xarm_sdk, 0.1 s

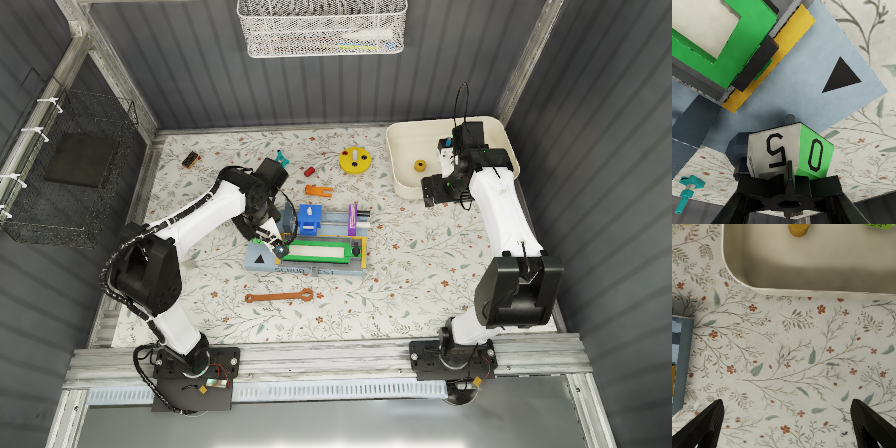R 338 -305 185, 36 3 -93, 11 -99 1, 90. L 313 163 105, 21 15 -97, -60 80 0, 47. Camera -182 -48 959, 50 1 -86, -3 -100 -3
right.set_servo_cartesian([338.2, -304.6, 185.4, 179.4, -21.3, 6.6])
right.set_gripper_position(823)
left.set_servo_cartesian([313.0, 162.7, 105.4, -179.7, 15.1, -143.4])
left.set_gripper_position(428)

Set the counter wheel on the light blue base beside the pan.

right.set_servo_cartesian([338.3, -304.7, 185.5, 179.3, -21.4, 6.7])
right.set_gripper_position(828)
left.set_servo_cartesian([312.7, 163.6, 98.5, -181.6, 15.0, -142.9])
left.set_gripper_position(19)
